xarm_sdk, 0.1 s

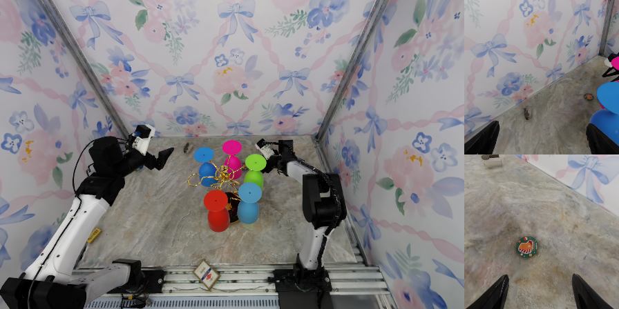R 494 -190 106, 59 53 -61, 69 -72 4, 67. L 373 199 366, 84 -49 -23, -54 -81 -22, 93. Camera -107 -59 879, 64 1 -77, -1 -100 -1
right.set_servo_cartesian([494.4, -190.1, 105.9, 176.0, -52.0, 46.9])
right.set_gripper_position(616)
left.set_servo_cartesian([373.1, 198.7, 365.5, -135.8, -71.5, -76.2])
left.set_gripper_position(850)

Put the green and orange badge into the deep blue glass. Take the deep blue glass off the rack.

right.set_servo_cartesian([492.9, -161.1, 71.9, 181.5, -48.9, 48.3])
right.set_gripper_position(610)
left.set_servo_cartesian([334.7, 148.3, 390.0, -155.2, -65.5, -77.0])
